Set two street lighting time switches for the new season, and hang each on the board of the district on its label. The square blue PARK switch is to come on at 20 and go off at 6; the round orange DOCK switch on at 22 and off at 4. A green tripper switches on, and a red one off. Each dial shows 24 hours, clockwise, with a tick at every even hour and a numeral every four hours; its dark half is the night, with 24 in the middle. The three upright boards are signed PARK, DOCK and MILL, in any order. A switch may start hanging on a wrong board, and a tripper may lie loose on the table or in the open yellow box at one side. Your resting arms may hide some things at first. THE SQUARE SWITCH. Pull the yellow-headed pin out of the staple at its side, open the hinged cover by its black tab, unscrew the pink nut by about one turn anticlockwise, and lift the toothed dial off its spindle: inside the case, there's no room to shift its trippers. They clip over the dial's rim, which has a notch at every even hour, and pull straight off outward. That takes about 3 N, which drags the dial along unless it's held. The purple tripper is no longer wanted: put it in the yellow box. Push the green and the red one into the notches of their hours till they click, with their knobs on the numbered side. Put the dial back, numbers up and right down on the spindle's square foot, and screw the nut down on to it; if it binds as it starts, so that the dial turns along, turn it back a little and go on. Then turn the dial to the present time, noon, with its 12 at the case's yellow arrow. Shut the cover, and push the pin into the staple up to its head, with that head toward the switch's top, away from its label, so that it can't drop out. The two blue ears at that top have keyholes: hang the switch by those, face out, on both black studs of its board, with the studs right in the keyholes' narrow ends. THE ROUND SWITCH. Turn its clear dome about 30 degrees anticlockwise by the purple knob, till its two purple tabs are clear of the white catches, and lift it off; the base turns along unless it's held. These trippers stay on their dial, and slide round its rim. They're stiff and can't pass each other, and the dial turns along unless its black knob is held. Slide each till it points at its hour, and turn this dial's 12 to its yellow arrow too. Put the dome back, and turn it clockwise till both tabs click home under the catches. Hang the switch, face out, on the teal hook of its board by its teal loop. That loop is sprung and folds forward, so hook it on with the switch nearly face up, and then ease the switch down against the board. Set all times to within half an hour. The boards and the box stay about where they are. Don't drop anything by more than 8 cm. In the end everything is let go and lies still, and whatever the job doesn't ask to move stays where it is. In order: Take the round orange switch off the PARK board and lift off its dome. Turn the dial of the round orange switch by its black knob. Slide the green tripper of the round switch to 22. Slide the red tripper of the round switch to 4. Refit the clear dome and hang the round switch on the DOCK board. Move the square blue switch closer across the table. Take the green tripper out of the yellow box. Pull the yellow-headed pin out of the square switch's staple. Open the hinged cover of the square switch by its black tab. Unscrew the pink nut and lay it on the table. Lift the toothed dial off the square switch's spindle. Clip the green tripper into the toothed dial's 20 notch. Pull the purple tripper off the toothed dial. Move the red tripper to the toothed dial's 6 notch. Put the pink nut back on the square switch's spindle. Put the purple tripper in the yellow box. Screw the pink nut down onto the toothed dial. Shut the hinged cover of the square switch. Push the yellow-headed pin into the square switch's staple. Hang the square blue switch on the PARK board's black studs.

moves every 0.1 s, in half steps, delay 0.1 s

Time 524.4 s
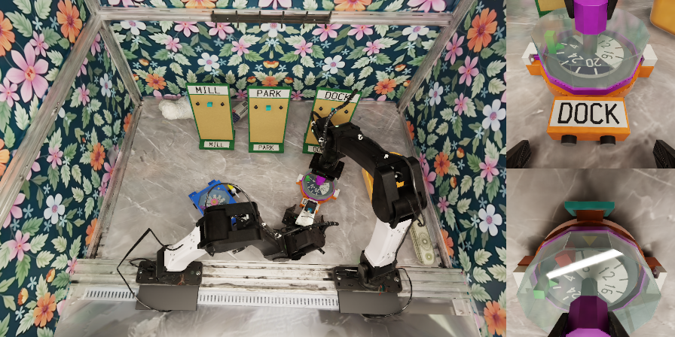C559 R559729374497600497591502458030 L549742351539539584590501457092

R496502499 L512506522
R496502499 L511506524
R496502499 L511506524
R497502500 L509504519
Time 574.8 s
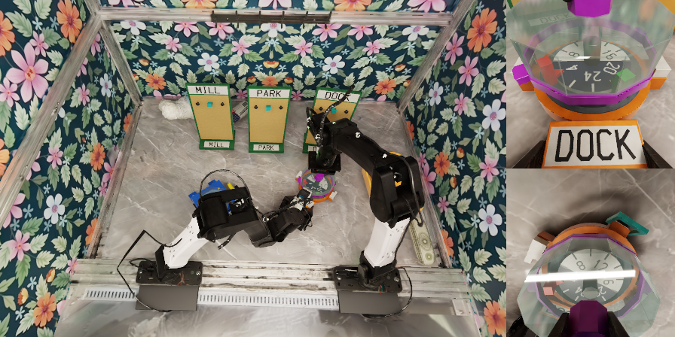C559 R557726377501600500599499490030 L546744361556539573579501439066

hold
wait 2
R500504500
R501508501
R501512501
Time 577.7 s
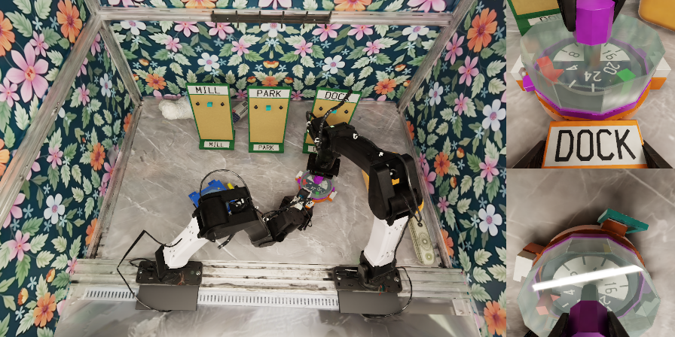C559 R558731376500600499596500471030 L546744361556540573579501439066

R503504500499558499490
R504506498499560499490
R503504500499560499490
R503504500500546497490
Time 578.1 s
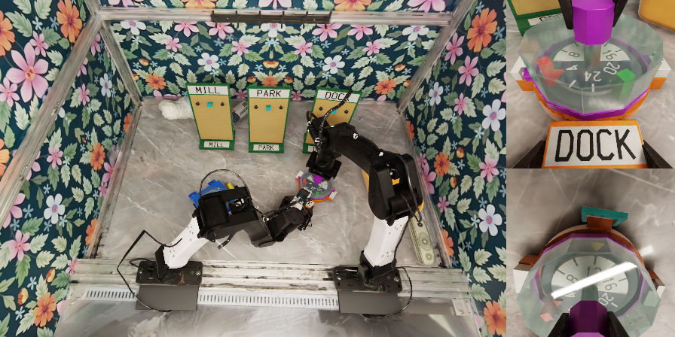C559 R558731376499600499587500450030 L546744361556540573579501439066

R501504499500532497490
R503506500500522497490
R503504500500516497490
R501506499500514497490
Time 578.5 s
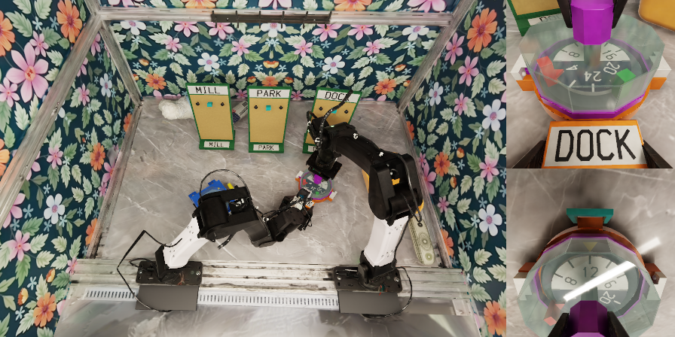C559 R558731376499600499581500441030 L546744361556540573579501439066

R501506499500514497490
R501504499500514497490
R503506497498514496490
R503506497497514497490 L499500501500500500523
R501504499500514497490 L500500500500500500523
R501504501500514497490 L500498500500500500520
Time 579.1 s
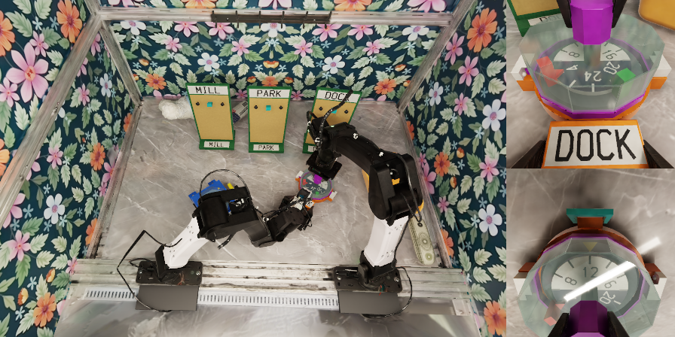C559 R558731376499600499580500441030 L546744361555540573579503439078

R501504501500512497490 L506496497495500490500
R501504501500512497490 L504496498494498489500
R501504501500510497490 L506496497494498489500
R501504501500510497490 L495474485494498489500
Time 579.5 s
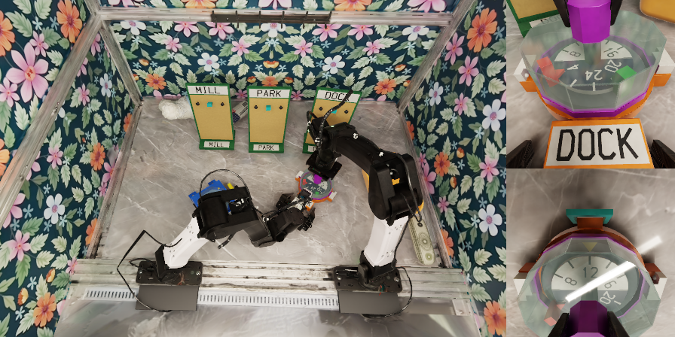C559 R558731376499600499580500439030 L546744361555540574578506438088

R501504501500510497490 L485454472495498490500
R501468501500508497490 L477432465497498492500
R501432501500508497490 L482416461498500490500
R501404501501506496490 L473434464488492492500
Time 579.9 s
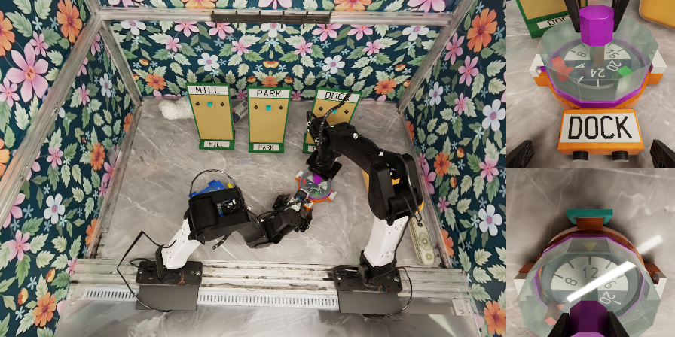C559 R558730376500600498579499438030 L542739358555541573579504439088

R503380500 L459462468479482497500
R505388494504500496490 L458486475475480501500
R511386488510492493490 L450498475470476503500
R515382484515484490490 L441500473465472503500
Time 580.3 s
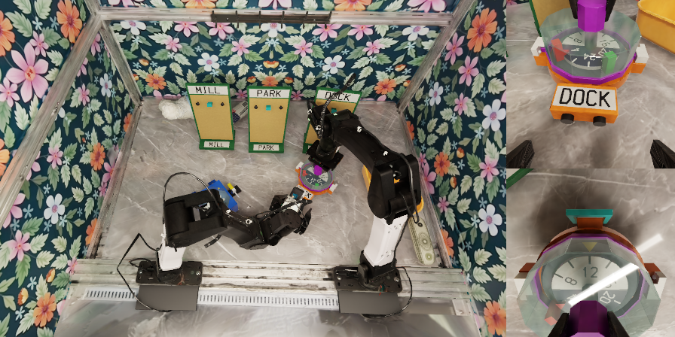C559 R557720379499600499578500437030 L538729353552544573582497443088

R515388487518482489490 L448500477470476503500
R515384492526474489490 L444494472466474501500
R518384495533468487490 L439492471463470501500
R518384498539462484490 L434486466458466502504
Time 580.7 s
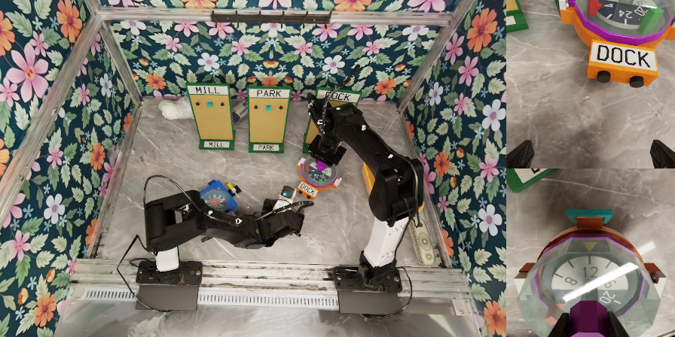C559 R558711379503600503583499444030 L530728349543556571588490454088

R519382504542460484490 L436476463456464500500
R519382506545458484490 L433480463453464500500
R520384511546458483490 L428490460452466502500
R522388532543464486490 L424496462451466503500
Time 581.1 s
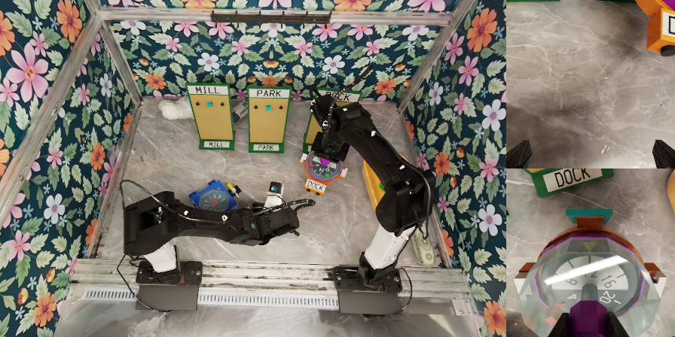C559 R559701379507598517592500461030 L521723345533568565594482471092

R523394549539470487490 L424496468451464503500
R522404567532480492490 L427494473451464503500
R520414576527488495490 L427492479451462503500
R520438554520494494490 L426494480451464503500
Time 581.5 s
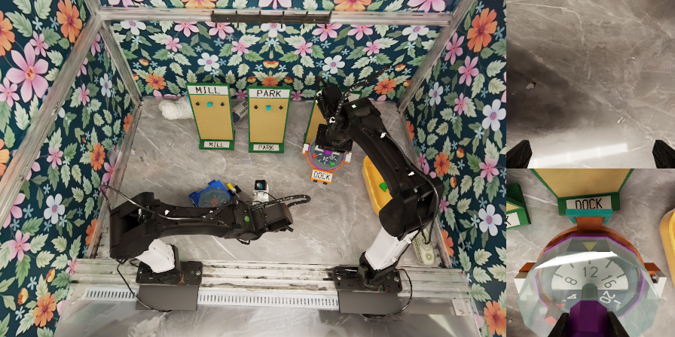C559 R560692385507595529597501475030 L511722341523582553597479491092

R517456526514498494490 L428494480452464502500
R513458504513498495490 L429496483450466500500
R513454504514500497490 L432496486450466500500
R510452507515500498490 L434496488450466500500
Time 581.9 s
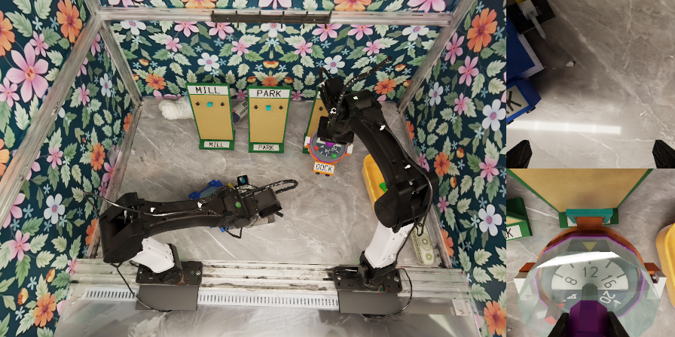C559 R562691389508595530597500476030 L500721340514592537597480513092

R510452507515500498490 L439496490450468500500
R507456507515500498490 L439496490450470500500
R507464504513502498490 L440496491452470499500
R506474500508502500490 L444494489453472498500
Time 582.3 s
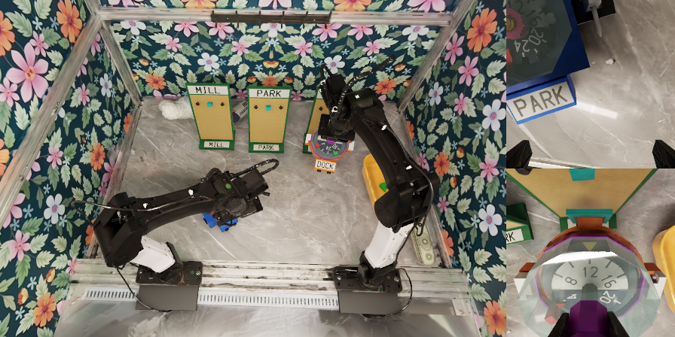C559 R562688390509594533597499477030 L489722342508598518593486535092

R504478498507502501490 L454494488457478499500
R501484499 L463496487463484499500
R500492497 L478498485473492500500
L481500485475494501500
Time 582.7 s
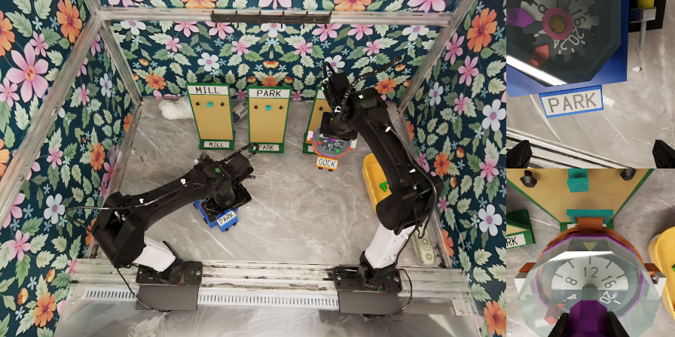C559 R563685390509593536597499476030 L482721343508600503586491550092

R499504501 L484498488477494501500
R499504501 L481496494477492501500
R499504501 L481496494480492501500
R499504501 L481496494480492501500
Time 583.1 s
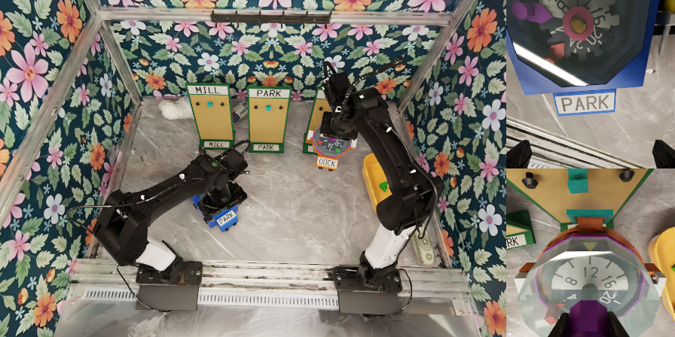C559 R563685390509593536597500476030 L479722343508600496584495554092

R499504501 L481496494480494501500
R499504501 L487496493483496501500
R499504501 L493496493486498501500
R499504501 L498494490489500500500
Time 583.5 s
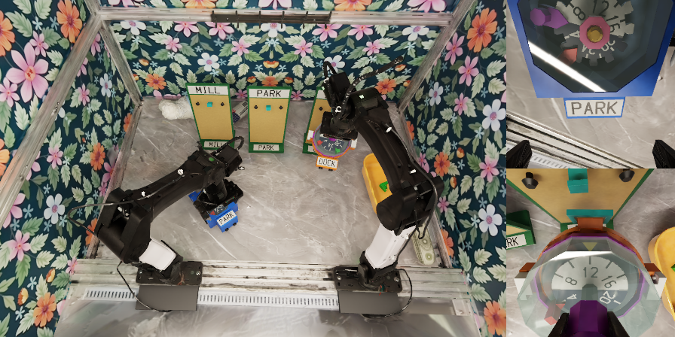C559 R563685390509593536597500476030 L476722343508599491582498557092

R499504501 L500494492490500502500
L498494493492500500500
R499504501 L498496493492500500500
R499504501 L497498494493500502500
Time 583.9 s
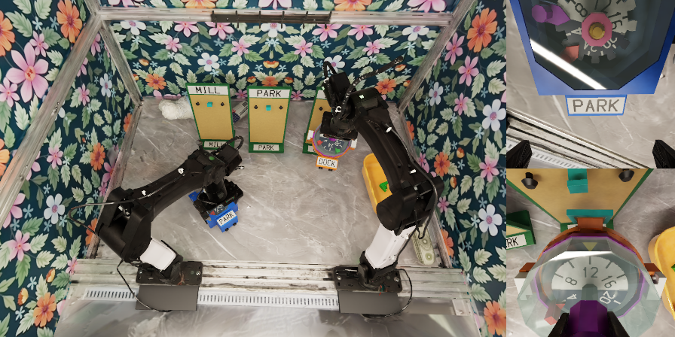C559 R563685390509593536597500476030 L476721343509599489582499557092

R499504501 L498498496
hold
hold
hold
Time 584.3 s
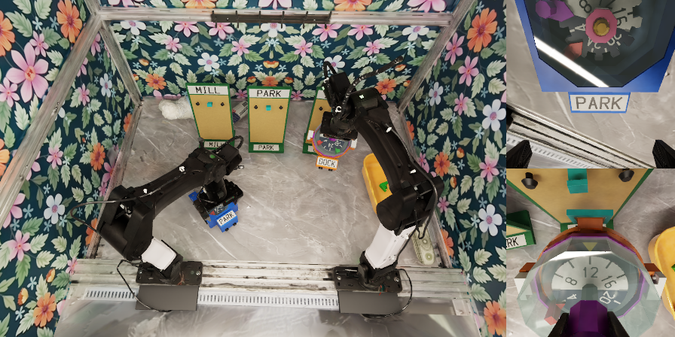C559 R563685390509593536597500476030 L476721342508599486582502557092

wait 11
R500502506500494500490
R500500511503490500490
R500500511503490500490
R501500514503486500490
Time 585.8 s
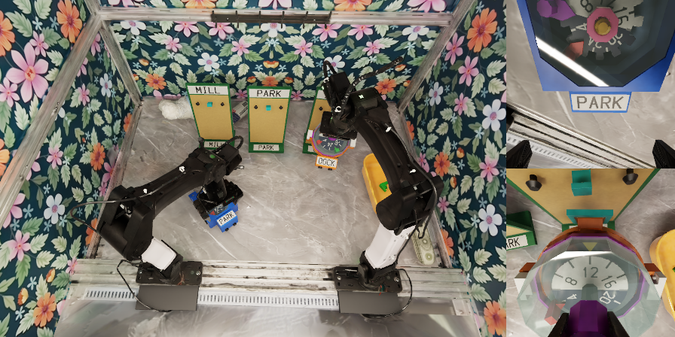C559 R563685391508592537597500478030 L476721342508599486582502557092

R502500515503484500490
R502502513503486500490
R500502508501490499490
R497502503500492500490
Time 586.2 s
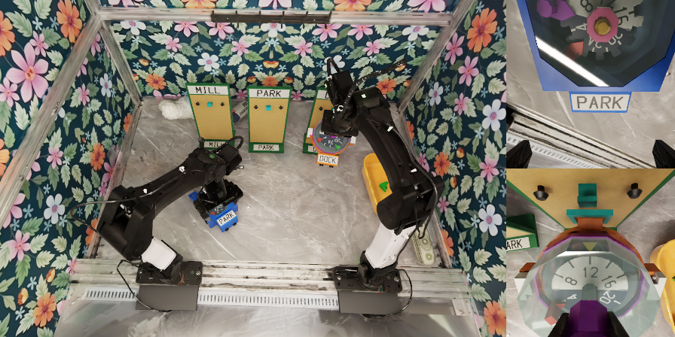C559 R563685393507592539598501482030 L476721342508599486582502557092

R496500502500494500490
R497500500
hold
hold
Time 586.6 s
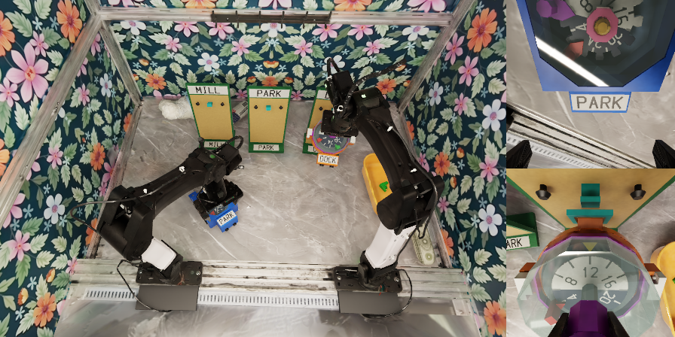C559 R563685393506592539599500484030 L476721342508599486582502557092

hold
hold
hold
hold
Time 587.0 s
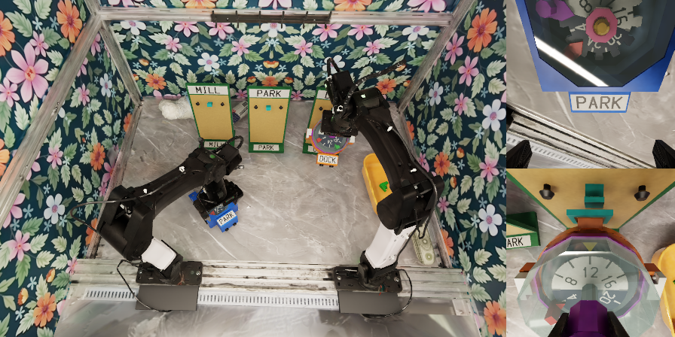C559 R563685393506592539599500485030 L476721342508599486582502557092

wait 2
R503496503
R504494504
R506494508
R503494511
R501494514
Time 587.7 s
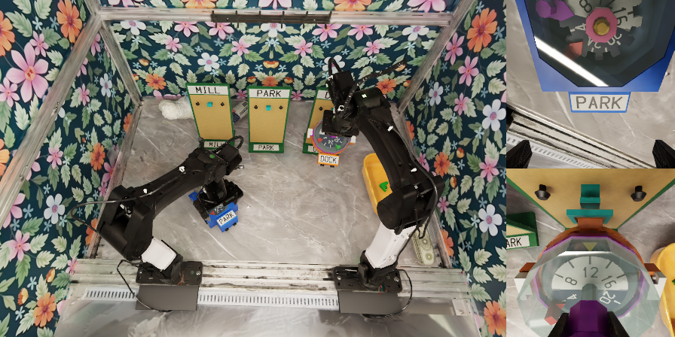C559 R564685393506592539599500485030 L476721342508599486582502557092

R499492516
R499490516
R502488515
R500488511
